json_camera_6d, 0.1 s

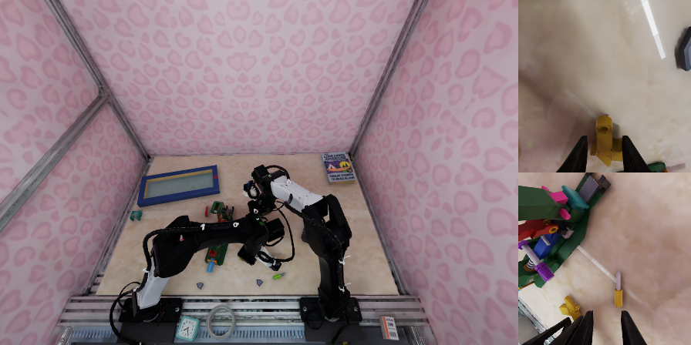R -18 181 888, -37 66 66, 75 -20 63, 26. L -34 328 850, -12 64 76, -53 61 -59, 33. Camera 884, -2 -64 -77
{"right": {"position": [-0.018, 0.181, 0.888], "rotation": [-0.543, -0.726, 0.422, 0.754, -0.201, 0.625], "gripper": 0.026}, "left": {"position": [-0.034, 0.328, 0.850], "rotation": [0.840, 0.474, -0.265, -0.530, 0.608, -0.591], "gripper": 0.033}}

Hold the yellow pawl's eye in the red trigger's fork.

{"right": {"position": [-0.018, 0.181, 0.888], "rotation": [-0.543, -0.726, 0.422, 0.754, -0.201, 0.625], "gripper": 0.027}, "left": {"position": [-0.035, 0.332, 0.856], "rotation": [0.850, 0.451, -0.274, -0.517, 0.608, -0.603], "gripper": 0.033}}
